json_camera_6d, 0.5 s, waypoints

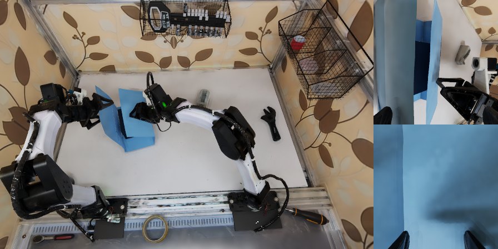R -213 -35 885, -78 15 61, 62 22 75, 54. L -324 -55 813, 58 -13 81, 60 -61 -53, 93. Camera 875, 1 -51 -86
{"right": {"position": [-0.213, -0.035, 0.885], "rotation": [0.022, -0.965, 0.263, 0.623, 0.219, 0.751], "gripper": 0.054}, "left": {"position": [-0.324, -0.055, 0.813], "rotation": [-0.558, -0.784, 0.271, 0.596, -0.606, -0.527], "gripper": 0.093}}

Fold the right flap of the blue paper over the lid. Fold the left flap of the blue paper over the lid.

{"right": {"position": [-0.209, -0.022, 0.912], "rotation": [0.009, -0.964, 0.267, 0.624, 0.214, 0.752], "gripper": 0.036}, "left": {"position": [-0.322, -0.061, 0.806], "rotation": [-0.552, -0.798, 0.243, 0.607, -0.584, -0.540], "gripper": 0.092}}
